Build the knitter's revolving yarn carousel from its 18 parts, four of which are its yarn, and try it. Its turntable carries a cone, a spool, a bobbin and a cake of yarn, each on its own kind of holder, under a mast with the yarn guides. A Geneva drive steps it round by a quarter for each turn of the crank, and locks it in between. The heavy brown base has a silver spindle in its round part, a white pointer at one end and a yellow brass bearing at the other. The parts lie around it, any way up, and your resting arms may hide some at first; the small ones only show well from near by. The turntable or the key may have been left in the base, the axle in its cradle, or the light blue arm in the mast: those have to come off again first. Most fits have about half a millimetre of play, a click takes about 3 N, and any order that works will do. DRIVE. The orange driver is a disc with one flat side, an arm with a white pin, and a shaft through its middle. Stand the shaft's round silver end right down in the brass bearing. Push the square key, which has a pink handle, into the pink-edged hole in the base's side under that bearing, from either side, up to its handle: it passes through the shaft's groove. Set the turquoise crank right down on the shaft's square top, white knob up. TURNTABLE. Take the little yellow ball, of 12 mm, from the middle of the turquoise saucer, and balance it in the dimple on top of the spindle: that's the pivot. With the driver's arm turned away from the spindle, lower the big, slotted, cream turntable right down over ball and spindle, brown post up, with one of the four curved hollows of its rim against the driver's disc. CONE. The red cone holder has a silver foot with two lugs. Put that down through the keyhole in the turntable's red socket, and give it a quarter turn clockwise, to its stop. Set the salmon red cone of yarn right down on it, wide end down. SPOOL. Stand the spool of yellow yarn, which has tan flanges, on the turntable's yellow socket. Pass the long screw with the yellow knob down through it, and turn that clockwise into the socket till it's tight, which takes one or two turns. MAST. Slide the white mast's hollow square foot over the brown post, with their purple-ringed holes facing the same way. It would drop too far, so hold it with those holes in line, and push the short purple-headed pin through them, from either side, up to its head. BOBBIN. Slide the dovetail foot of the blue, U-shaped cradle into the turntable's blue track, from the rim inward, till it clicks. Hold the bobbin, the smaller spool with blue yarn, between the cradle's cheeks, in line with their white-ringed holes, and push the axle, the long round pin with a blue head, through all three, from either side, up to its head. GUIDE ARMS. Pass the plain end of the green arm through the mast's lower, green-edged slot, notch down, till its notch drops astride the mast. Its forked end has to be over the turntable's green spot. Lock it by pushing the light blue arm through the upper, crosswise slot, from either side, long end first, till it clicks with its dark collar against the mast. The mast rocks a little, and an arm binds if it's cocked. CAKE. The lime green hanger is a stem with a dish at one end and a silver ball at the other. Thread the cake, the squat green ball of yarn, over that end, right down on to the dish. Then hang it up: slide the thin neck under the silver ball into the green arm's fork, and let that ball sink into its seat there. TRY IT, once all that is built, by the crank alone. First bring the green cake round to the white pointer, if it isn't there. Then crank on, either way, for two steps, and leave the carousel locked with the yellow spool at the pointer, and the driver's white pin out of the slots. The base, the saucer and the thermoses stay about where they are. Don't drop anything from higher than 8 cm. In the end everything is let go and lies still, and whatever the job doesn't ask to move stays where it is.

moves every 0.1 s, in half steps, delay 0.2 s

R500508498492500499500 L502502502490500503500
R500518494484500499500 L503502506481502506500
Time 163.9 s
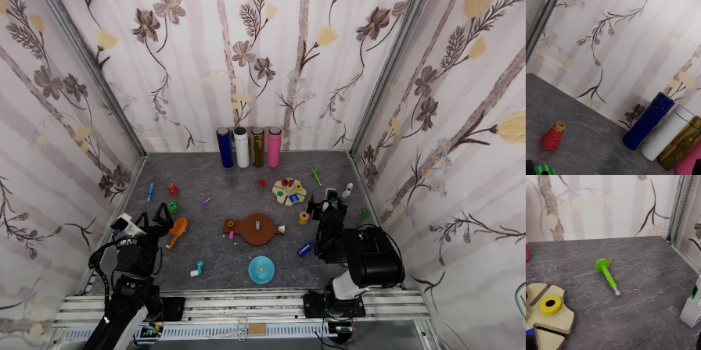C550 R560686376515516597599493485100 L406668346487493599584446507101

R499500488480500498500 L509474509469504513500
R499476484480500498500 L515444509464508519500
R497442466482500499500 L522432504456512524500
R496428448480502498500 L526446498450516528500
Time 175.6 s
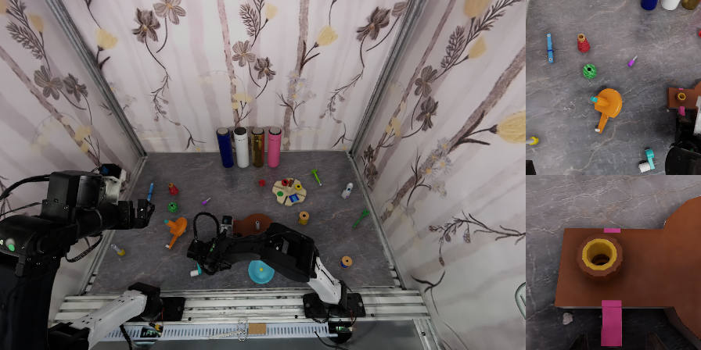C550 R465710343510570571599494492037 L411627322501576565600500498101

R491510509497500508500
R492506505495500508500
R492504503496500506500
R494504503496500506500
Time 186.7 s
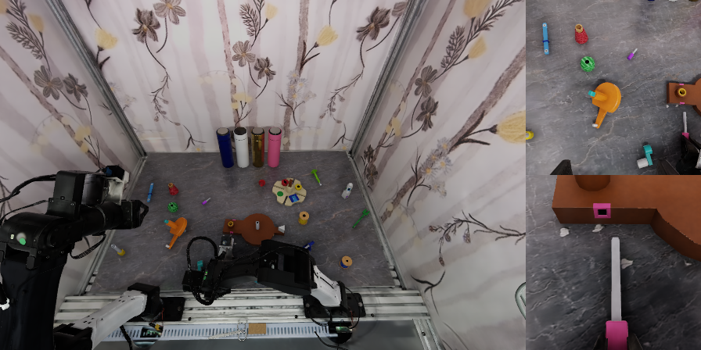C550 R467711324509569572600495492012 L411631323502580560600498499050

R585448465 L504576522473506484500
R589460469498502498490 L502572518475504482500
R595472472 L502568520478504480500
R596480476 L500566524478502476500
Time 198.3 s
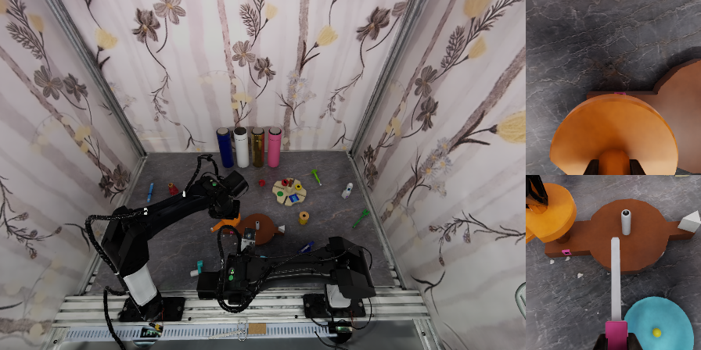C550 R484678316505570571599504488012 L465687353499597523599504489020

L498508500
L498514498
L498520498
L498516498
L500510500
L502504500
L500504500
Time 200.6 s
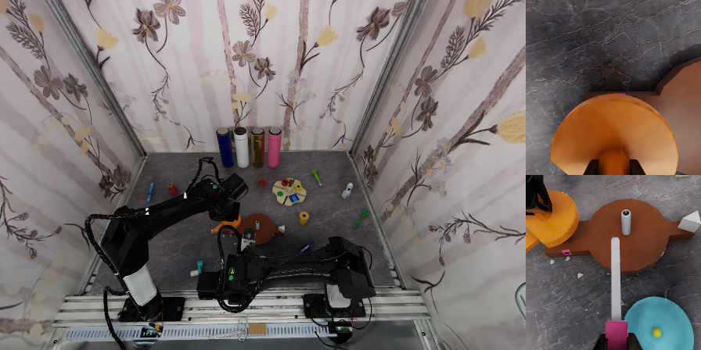C550 R484678316505570571599504488012 L464690353500597523599503489020

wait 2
L500502500
hold
L500504502
L500506502498500500490
L500508502
L500510502
L500510502
L500512500
L502514502
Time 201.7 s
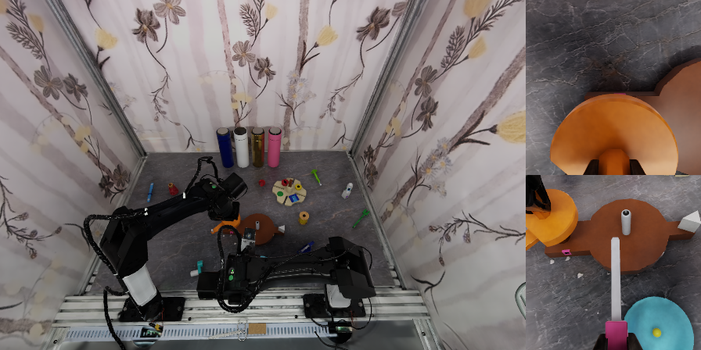C550 R484678316505570571599504488012 L464689353500597523599502489020

L502514502
L502516502500500500490
L502518502
L502522502
L502522504
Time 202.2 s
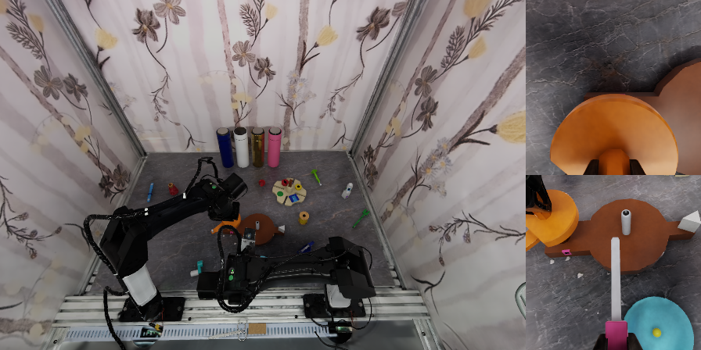C550 R484678316505570571599504488012 L464690353501597523599502489020

L504524504
L504528504
L504528504
L504530504
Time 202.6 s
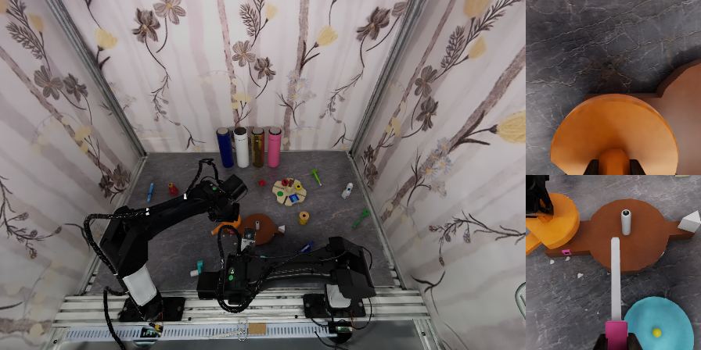C550 R484678316505570571599504488012 L464692353501597523599502489020

L504532504
L504534504
L504536504
L502536502
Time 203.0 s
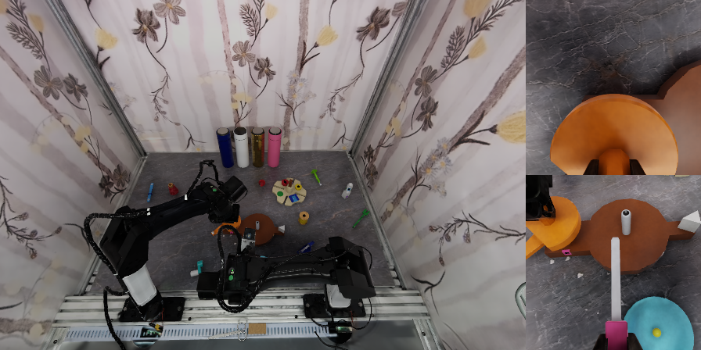C550 R484678316505570571599504488012 L464693353501597523599502489020

L502536502
L502532502
L502530502
L502530502
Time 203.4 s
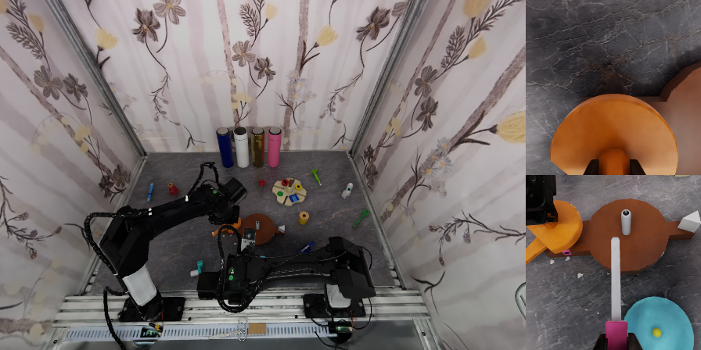C550 R484678316505570571599504488012 L464695353501597524599501489020

L502530502
L502532502
L502532502
L502530502
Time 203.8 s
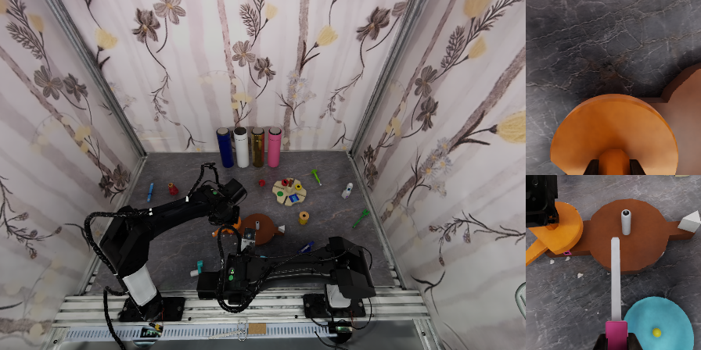C550 R484678316505570571599504488012 L464696353502597524599501489020

L500526502
L500522502
L500522500
L500520500
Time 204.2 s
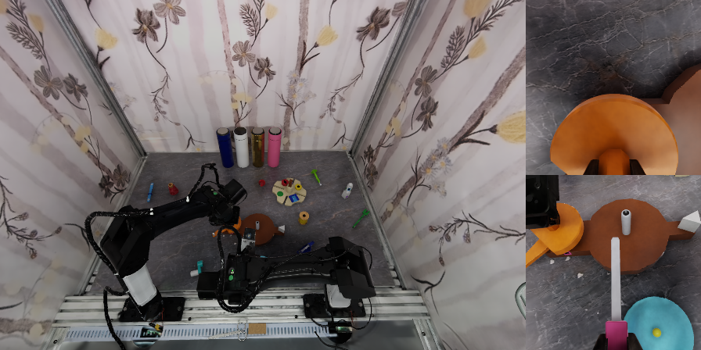C550 R484678316505570571599504488012 L464697353502597524599501489020

L500516500
L500514500
L500514500
L500514500
L500512500
L502512500
L500506500
L500500500
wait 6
L500502498
L500504496498500504490
L500506494
L500508494
L499512494496502506490
L499516494496502506490
L499520494496500506490
L499522492496500506490
L497518492
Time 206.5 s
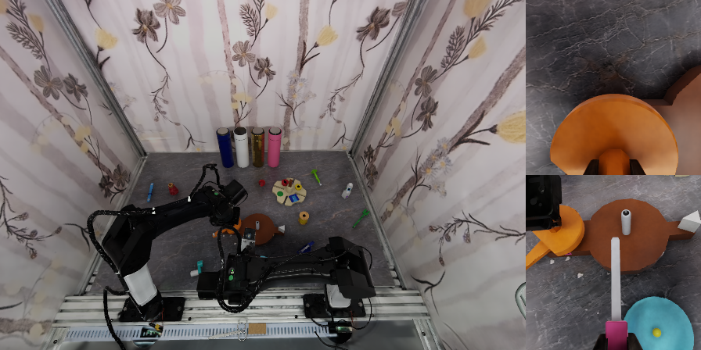C550 R484678316505570571599504488012 L464698353501597523599502489020

L495514492
L497512494
L498508496498500502490
L500506496
L500504496500502502490
L500504496
L500506496
L500504494
L500504496
L500506496
L500506496
L500504496
L500504496
R490516497500498502490 L498504498500500502515
R481530492 L496504500498500502515
R465554491500496500490 L496504500498500502514
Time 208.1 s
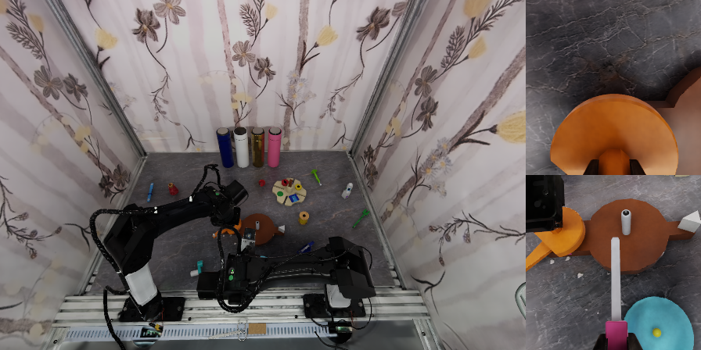C550 R484678316505570571599505488012 L464699353500597523599502489020

R456578492502496494490 L494500498
R454588492503494490490 L494494498
R448586498503494490490 L496490504
R443578505503494492490 L497488508500502500500
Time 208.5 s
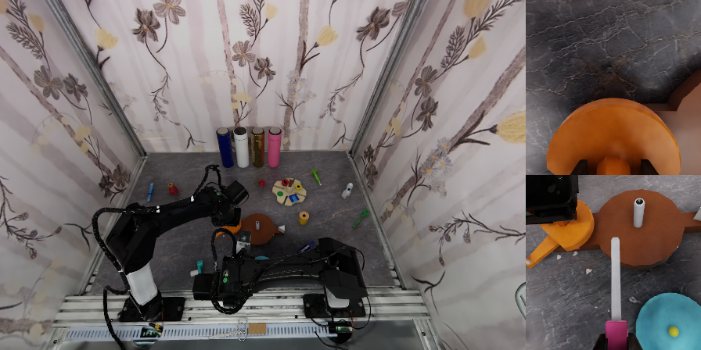C550 R479684316504570571599505489012 L465700353500597523599503489033

R441570509502494494490 L499486512498504500500
R436566517502494496490 L506476529498508496500
R438566525502496496490 L508470543499510492500
R443566529502496496490 L510468547501512490500
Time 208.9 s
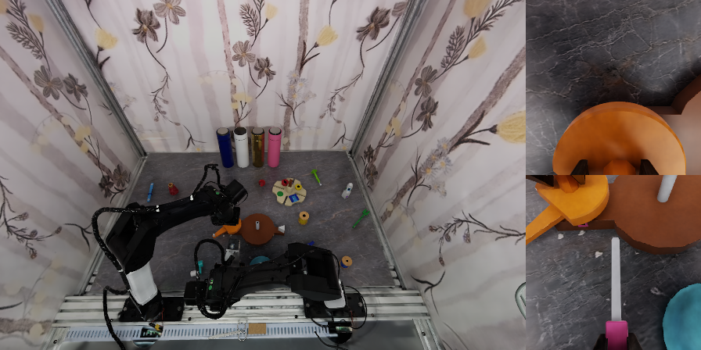C550 R472697315506570571600500491012 L464700354500598522599503489033

R460560547502496494490 L493456540503516482500
R475552562502496494490 L481446533506520474500
R483540565504498494490 L478442526506520472500
R488528543504498496490 L469424513517522465500
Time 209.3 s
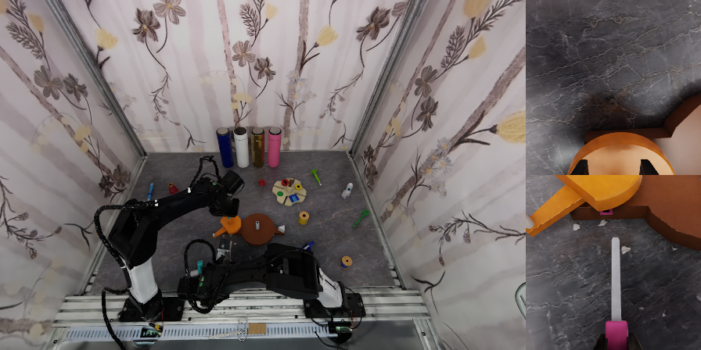C550 R464706321507570571600499491012 L463697362506597522599497486033

R493520517502496494490 L464414499523526462500
R492510501502494496490 L473426490523524466500
R494508500502496496490 L471422490529524466500
R496510500 L471426488535528465500
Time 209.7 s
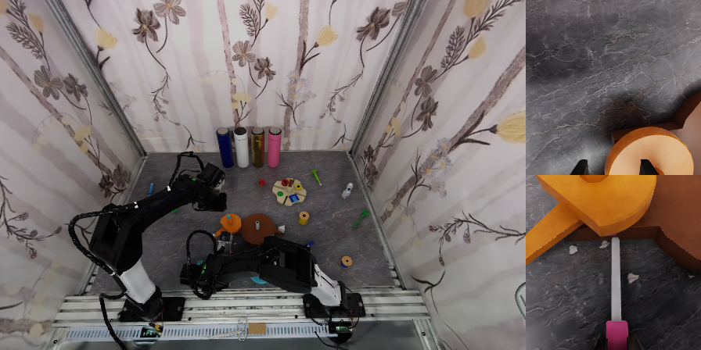C550 R464709328509570571599498489012 L453691364520595525597485481033

R496510500 L479442484528524472500
R496510500 L477436486534524473500
R498508500 L481436484543528471500
R498506500 L472446472549530472500
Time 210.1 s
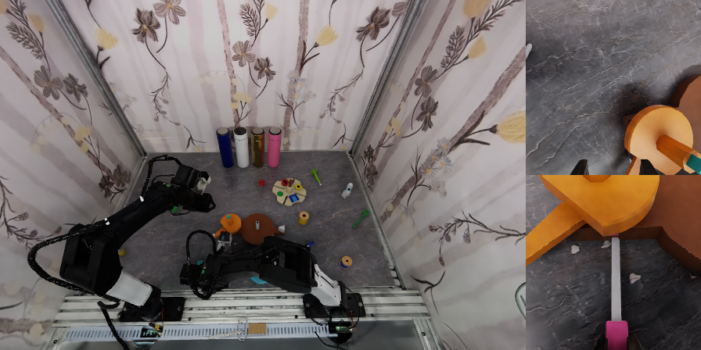C550 R464709328509570571599497490012 L444685361534588533593475473033

L464446471556528475500
L476452472560530477500
L483460468564532481500
L485470467561530485500
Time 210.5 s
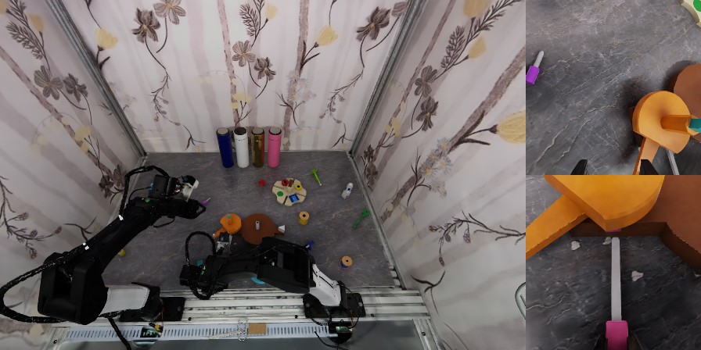C550 R463710328509570571600496491012 L435683356546577544587470461033

L485476463561528489500
L498470478549522492500
L502470480547522496500
L503472482546520498500
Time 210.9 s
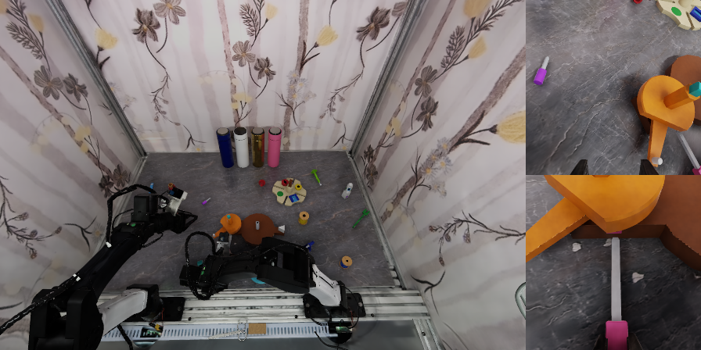C550 R463710328509569572600496491012 L428687348553564555583475450033

L498482476544518498500
L503478484534516497500
L507474491532514499500
L509476491530514501500
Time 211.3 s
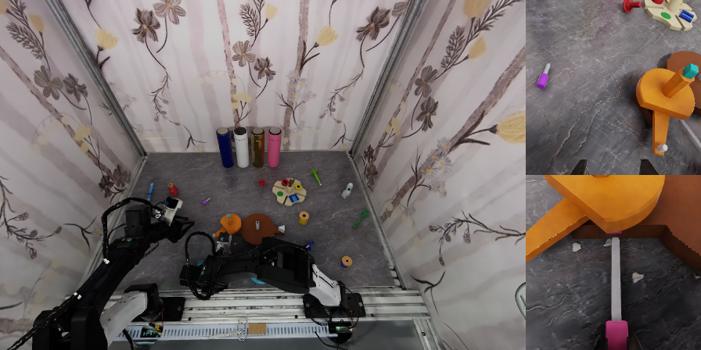C550 R463710328509569572600496491012 L426689345557555561580482443033

L505482486528512500500
L505484486526510500500
L505484488526510500500
L505484488526510500500
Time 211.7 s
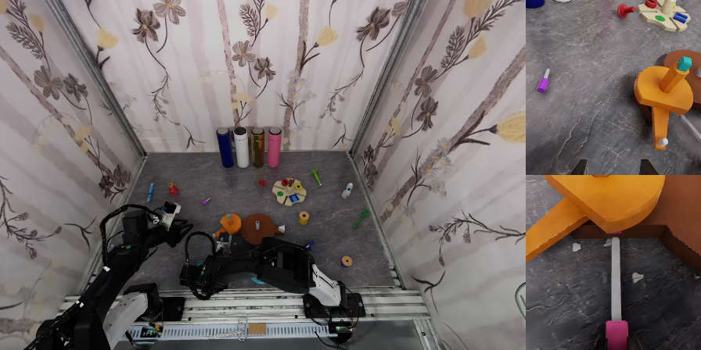C550 R463710328509569572600496491012 L425690343558550564579487440033

L503484488524510500500
L504480494522510500500
L508476497518510500500
L510476499516510499500
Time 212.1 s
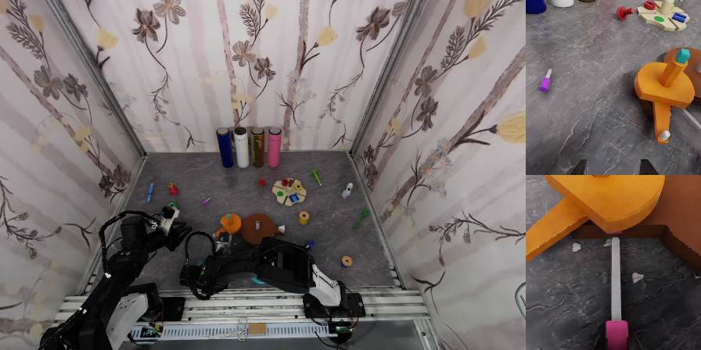C550 R463710328509569572600496491012 L424692341558547566578490438033

L510476499514508499500
L510478499512508499500
L508478499512506499500
L508482499510506499500
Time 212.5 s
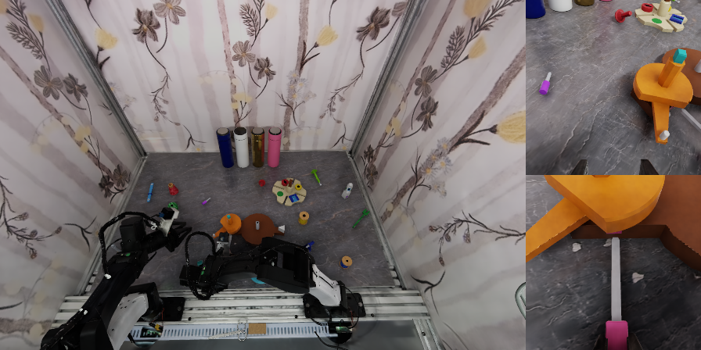C550 R463710328509569572600496491012 L424691341559545567577492437033

L506488500508504501500
L504496500
hold
hold
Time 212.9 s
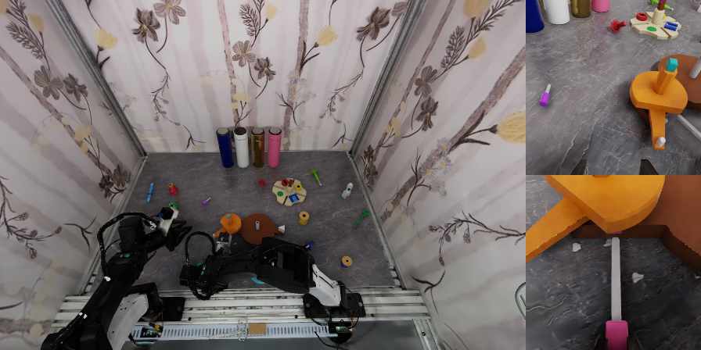C550 R463710328509569572600496491012 L425689341561542568576495435033

hold
R500504500
R500506498498498502490
R500506504
R501506510
R507506515
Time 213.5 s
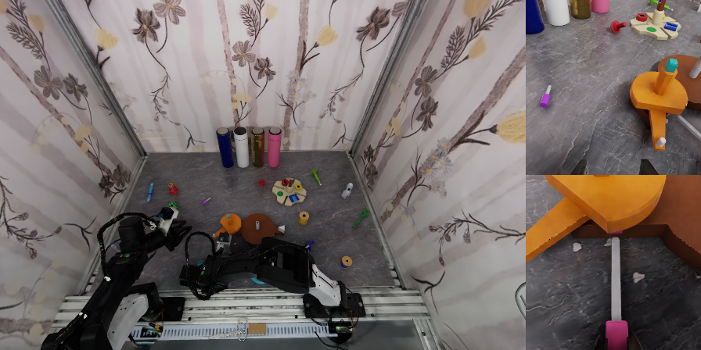C550 R463710328509569572600497491012 L425689341561542568576495435033

R509506511
R513506509
R512506505
R512506501
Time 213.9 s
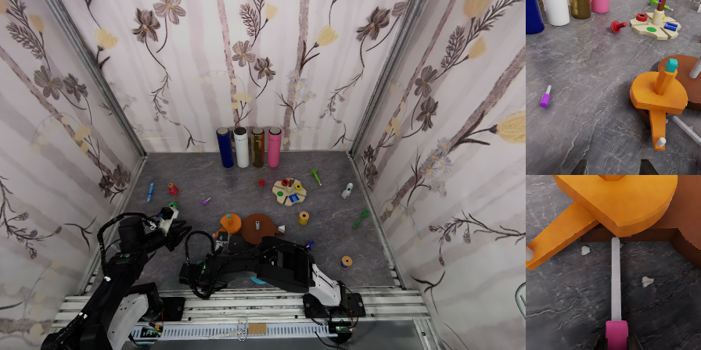C550 R462710329507569572600498492012 L425689341561542568576495435033

R512506501
R512506501
R510504501
R506500500
